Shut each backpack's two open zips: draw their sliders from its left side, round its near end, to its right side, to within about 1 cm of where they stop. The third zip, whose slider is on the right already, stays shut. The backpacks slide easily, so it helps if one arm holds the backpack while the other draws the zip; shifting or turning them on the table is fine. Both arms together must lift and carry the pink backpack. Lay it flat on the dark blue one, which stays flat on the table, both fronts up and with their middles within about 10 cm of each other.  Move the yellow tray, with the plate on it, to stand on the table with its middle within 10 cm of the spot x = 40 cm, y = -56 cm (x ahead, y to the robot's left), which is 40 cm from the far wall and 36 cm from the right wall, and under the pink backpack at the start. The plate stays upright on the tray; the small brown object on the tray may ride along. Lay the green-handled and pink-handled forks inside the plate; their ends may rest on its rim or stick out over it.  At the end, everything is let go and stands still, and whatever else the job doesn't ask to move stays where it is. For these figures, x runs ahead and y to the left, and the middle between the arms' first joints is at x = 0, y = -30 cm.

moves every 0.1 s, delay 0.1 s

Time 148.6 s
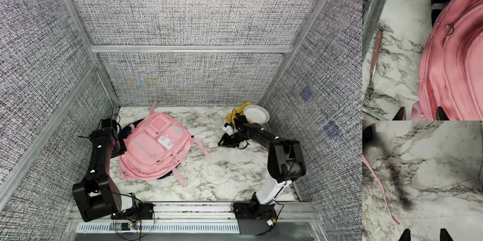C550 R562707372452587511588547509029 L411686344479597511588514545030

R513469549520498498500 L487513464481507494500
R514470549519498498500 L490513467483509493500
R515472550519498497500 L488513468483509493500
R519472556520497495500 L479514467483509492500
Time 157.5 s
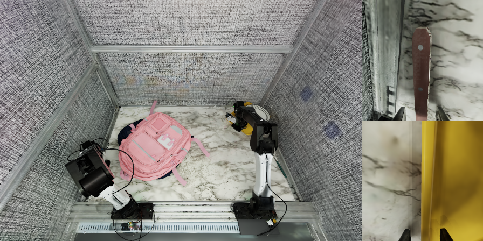C550 R606722413528594519573466559012 L383720332475597493595526519012

R500499498500500499489 L500499500500500500488
R498500496498499501494 L500500500500500500491
R498501495498499501493 L500499500500500500491
R499500496499500501493 L500499500500500500491
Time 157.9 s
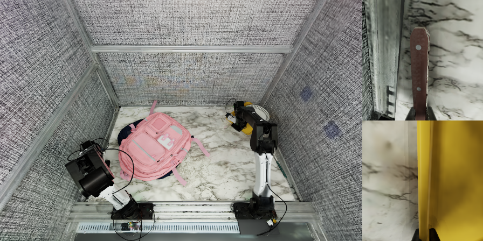C550 R606722414529593520573465558008 L383720332475597493595526519010

R499500497
R498500496
R498500497
R498500497
R499500497
R499500497
R499500497
R499500497
R499500497
R499500497
R499500497
R499500497
R498500497
R498500497
R499500497
R499500497
R499500497
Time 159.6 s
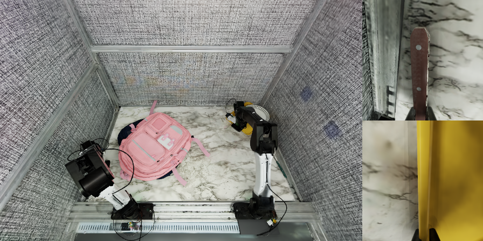C550 R606722414529594520573465559008 L383720332475597493595526519010

R499500497
R499500498
R499500498
R499500498
R499500498
R498500498
R498500498
R499500498
R499500498
R499500498
R499496498 L499485500
R499493499 L499470499
R499493499 L499470499
R495493493 L500464498
R491493489 L503464494
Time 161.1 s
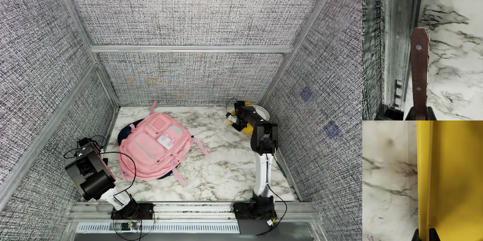C550 R606721413527594520574466559008 L382711333474596495594527520010

R493494489 L504473493
R488496486 L504469493
R484498484501500497493 L505465492
R486498487501500497493 L504472494
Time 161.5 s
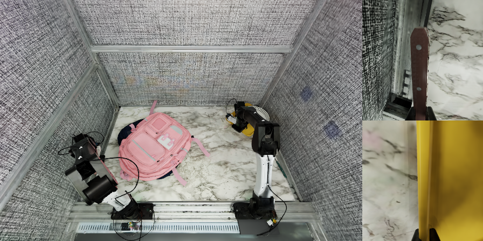C550 R603720407526595517574469560008 L382701332475597493595526519010

R481497487503501497493 L514474497500506498491
R478497486504501496493 L526480497499512495491
R473497478505501496493 L533480498499517493491
R470495477505501496493 L536479502500519493491
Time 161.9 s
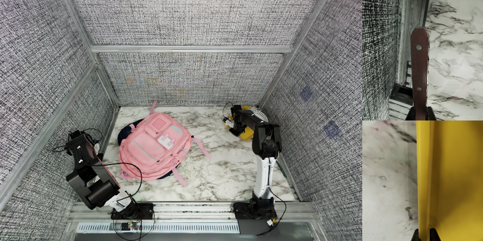C550 R596721398526596514574471561009 L386694331476597495596524513010

R478494488507501496492 L527484503501516495491
R480493491508502496492 L528488503501515495491
R480494490508502496492 L529490502500515495491
R481494492509502496492 L527491503501514495491
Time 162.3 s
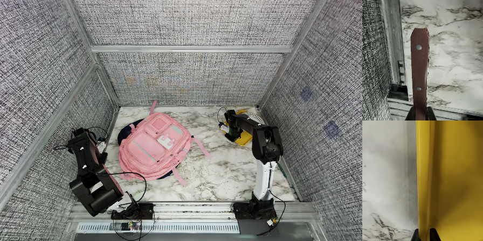C550 R588721388526596512574472561009 L394689332481598499598519498010

R477493489509502497492 L529492503501515495491
R475493489509502497492 L531493503501515495491
R477493492509503497492 L529495503501514495491
R475493491510503497492 L531497502501515495491
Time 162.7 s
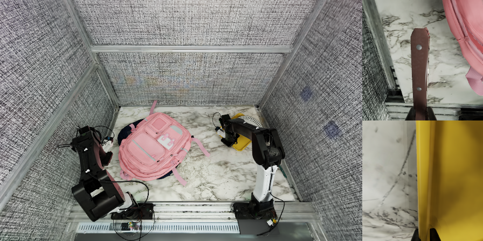C550 R580721379527596511574472561009 L402686333484599504597516484010

R473493489510503497492 L532500501501515494491
R476493490510503498493 L531502500500514495491
R474493490510503498493 L534504499500515494491
R473493489510504498493 L535506498499515493491
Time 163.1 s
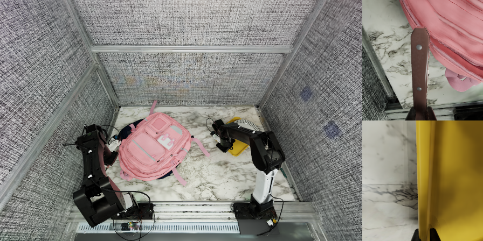C550 R572721370528595511574471561009 L410685334488599507595513471010

R475494493510504499493 L531506498499513494491
R473493491510504499493 L533505498499514493491
R471494490510504499493 L536505498499516493491
R476494495511504500493 L531505498499513494491
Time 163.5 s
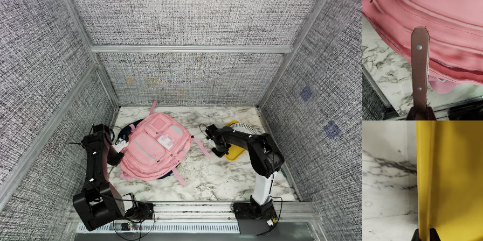C550 R564720362530595510575470559008 L419685336494599510590510457010

R474494494511504500493 L534506497499515494491
R473494493511504501493 L537506497500516493491
R470494492511504501493 L543506498500519492491
R469494492511504502493 L545505498500519492491
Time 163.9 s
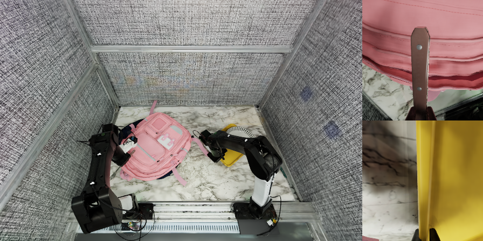C550 R558720353533594509575468558008 L429685336500599511582506443010

R472497497511504502493 L544505498499519492491
R474499501511504503493 L544505498499519492491
R480503508511503504493 L544505497499519492491
R484506514511502504494 L544506497499519492491
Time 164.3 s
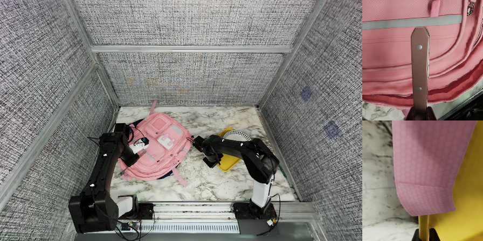C550 R552720347534594509575467557008 L442684337508599511568503427010

R487506518512502504494 L544506498499520492491
R487505519511502504494 L543506498499520492491
R487504520511502504524 L544506500499520491491
R487503520511502505524 L544506502500519491491
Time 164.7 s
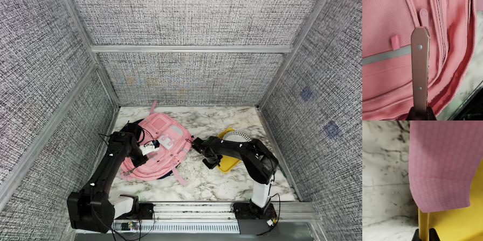C550 R552721346534594508576468557012 L455685336516598508551499414010

R488503522512501504518 L545504503503519492491
R491501527515500501500 L545503504507518493491
R487487526516500501500 L545502505510518493491
R484474523515499501500 L544503505510517494491
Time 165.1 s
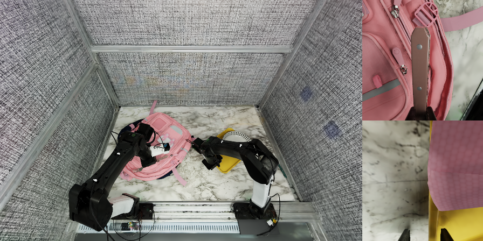C550 R551721344531595506578471555030 L468685337523597509533501406010

R482462519513499500500 L544504505510516494491
R482453516512499500500 L544503505511516494491
R501452515511501500500 L540504505510514494491
R519453514511503500500 L535505505509513495491
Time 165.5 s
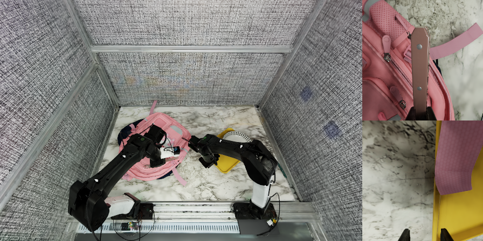C550 R545713345530595508578470555030 L481684337530594514515510402010

R531455514510504500500 L531506506508511496491
R539466516510504500500 L530507506507511497491
R545478515509503499500 L530507505507512497491
R548488513508502498500 L530507505508512497491
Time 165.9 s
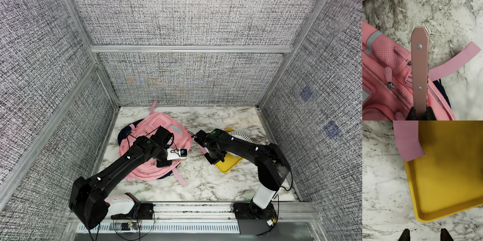C550 R556703344529595507583471548030 L489685338535592517505516401010

R533491515508499498500 L522505505507509498491
R531491517509499499500 L522505505507508498491
R534492518510499499500 L523506504507509498491
R542492517510500499500 L528506504508511498491
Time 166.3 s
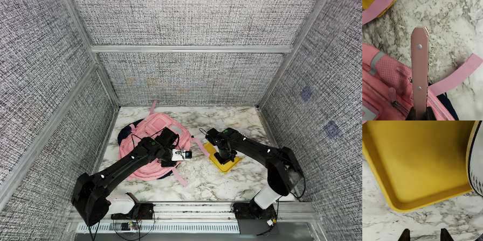C550 R568702343530595503585472545030 L496684338539590519496522403010

R531491520511499500500 L522506504506509498491
R530492522512498499500 L523505505507509498491
R534494522512498499500 L525504505508509498491
R543494520511499498500 L530503504509511497491
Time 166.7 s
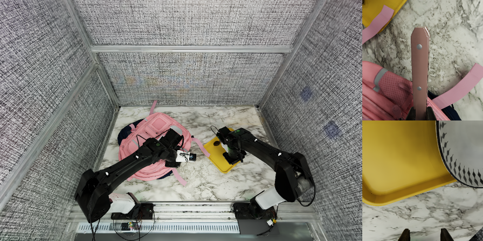C550 R578702342529596501587473541030 L502685338542589519487527405010

R533492522511499498500 L524502505507508497491
R532492522511497498500 L524501507508508497491
R536493521511497497500 L527500507508509496491
R546494519510499497500 L532500506509512496491
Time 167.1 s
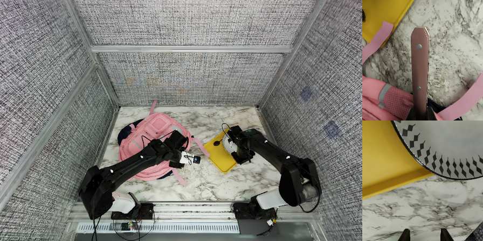C550 R589702342528596500589474537030 L507687338545587520479532407010

R535492520511499497500 L527498506508509496491
R535492521510498497500 L529495507509509495491
R538493520510497497500 L531493507510510495491
R548493519510499497500 L535494507510512495491
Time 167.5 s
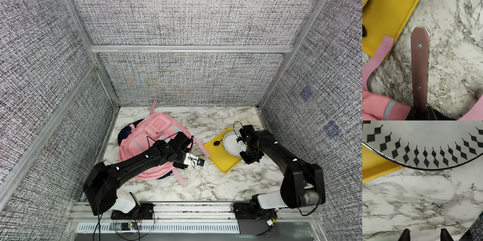C550 R600702342526597499591476533030 L514687338548585520471537411010

R538493518510498495500 L528495506508509495491
R537492520510497495500 L528496506509509495491
R541493519509497495500 L530495505509510495491
R551493518509500495500 L535496505510512495491
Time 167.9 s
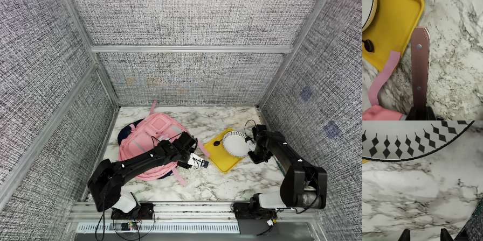C550 R611702342524597499593478529030 L520687339552583520464542417010

R542492518509499494500 L529496505508509495491
R541492520508497493500 L529495505508509495491
R546492522508497493500 L530494504509510494491
R555491522508499493500 L536494504510512494491
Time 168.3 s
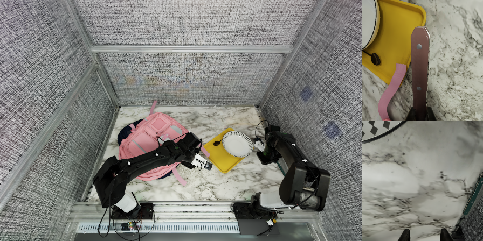C550 R621703340522598498595479525030 L526687340555581520458548423010

R547490522508499492500 L529496503508510494491
R547491521508498491500 L530495503508510494491
R549492520507498492500 L532494503508511494491
R555493519507500492500 L535494502508512494491
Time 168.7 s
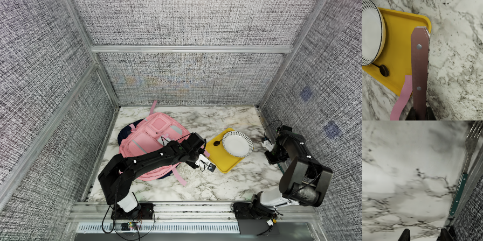C550 R631703341521598498596480522030 L532687340558579521452553430010

R550492518507500491500 L531495501507511494491
R540498518506498491500 L528496499506510494491
R534503517506498491500 L526495499505509494491
R532506517506499491500 L526495499505509494491
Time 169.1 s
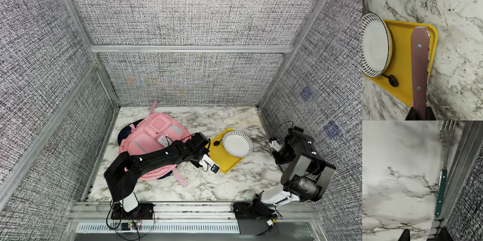C550 R640705341520598497596481519030 L538687341561577520448557437010

R532505516506500490500 L524495498504508495491
R529504514506499490500 L521496498504507495491
R527503513505499490500 L520496498503506495491
R525504511504499491500 L519497498503506495491
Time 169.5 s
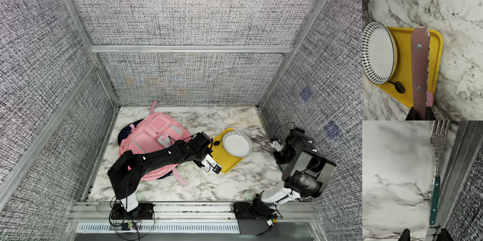C550 R643708342521598499596480517030 L541687341562576519445560441010

R525504511504500491500 L518496498502506495491
R525504510504500491500 L518496497502506495491
R524503510504500491500 L518496497502505495491
R522501510504499492500 L516497497502504496491
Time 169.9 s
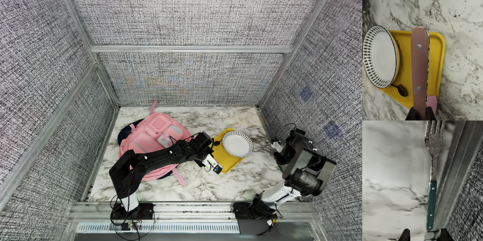C550 R645710343521598499597480516030 L542687341564575518444561444010

R520499510504499492500 L515497497501504496491
R519497509504498492500 L513497498501503496491
R519497509503498491500 L512497498501503496491
R519497509503499491500 L512498497501503496491
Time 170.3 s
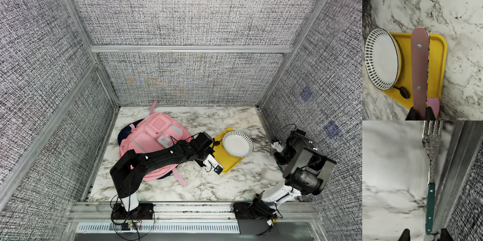C550 R645711343520598499597480516030 L543687341564575518444562445010

R519497509503499491500 L512498497501503496491
R517497508503499492500 L510498498500502497491
R514497506502500493500 L507499499
R510498504501500495500 L504498500
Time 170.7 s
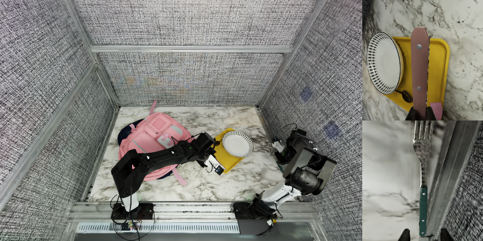C550 R648710344525597501595476517030 L546687341566573517444563446010

R505499502 L502498500
R502499501
hold
hold
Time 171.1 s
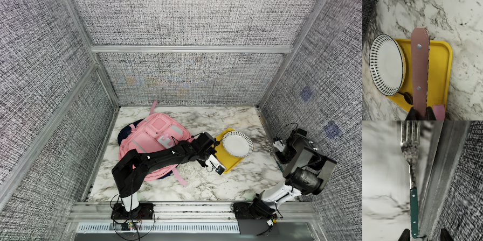C550 R650710345528596502595473517030 L546686341567572517445564446010

hold
L512503507
L525506514500500500491
L533509519
L534512519500499500491
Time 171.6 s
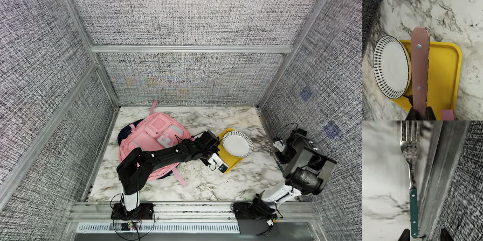C550 R650710345528596502595472517030 L555687345568572517445565447010

L533511519
L533509519
L534508520501498500491
L532511521
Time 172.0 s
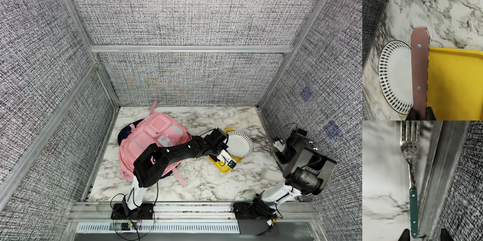C550 R650710345528596502595472517030 L566689351570570517446567448010

L530513520500497502491
L529516520499497502491
L528518521499497503491
L527519520499497503491
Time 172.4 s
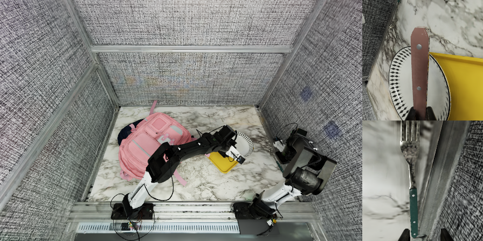C550 R650710345528596502595472517030 L579691358572567518448569449010

R500506499 L524528517499497504491
R501510497 L518536512499497504491
R500514496501501500500 L512540509498497505491
R501513496 L506534507498496505491
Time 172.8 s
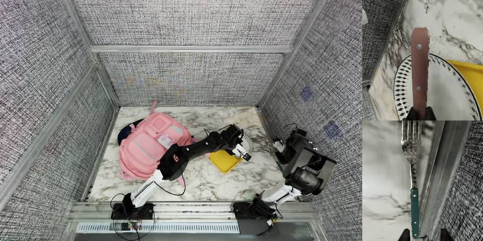C550 R650712344527596501595473517030 L588698362572567518448569449010

R502515497501501499500 L504526507499496504491
R503517497 L503520506500496503491
R503518497501501498500 L502516505500497502491
R503517498 L501516504500497502491
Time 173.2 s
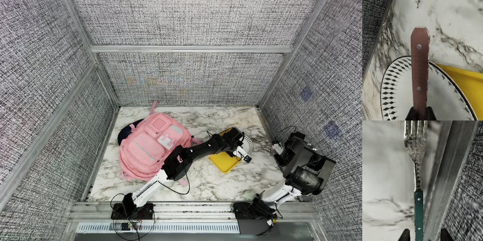C550 R649716342527596501595473516030 L591704363571568518448568448010

R503513500 L500516504500497502491
R503512501 L500514505500497502491
R503512501 L501512506501497501491
R502511500 L501509506501497501491
